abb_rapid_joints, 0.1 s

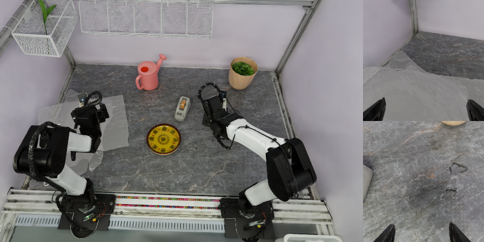R joints 30 83 50 -21 26 31, 348 -191 110, 67 -12 -73, -18 -98 0, 61. L joints -1 89 21 49 -25 -5, 381 364 99, 87 39 -31, 40 -92 -4, 92. Camera -184 -35 901, 54 -1 -84, 3 -100 3
T_ROB_R: MoveAbsJ [30.0,82.9,50.2,-21.2,26.1,31.3], vmax, fine, tool0;
T_ROB_R: g_MoveTo 60.6;
T_ROB_L: MoveAbsJ [-1.3,89.1,21.5,48.9,-24.8,-5.0], vmax, fine, tool0;
T_ROB_L: g_MoveTo 92.4;

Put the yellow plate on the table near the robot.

T_ROB_R: MoveAbsJ [38.6,94.4,67.5,-51.0,20.4,52.5], vmax, fine, tool0;
T_ROB_R: g_MoveTo 46.5;
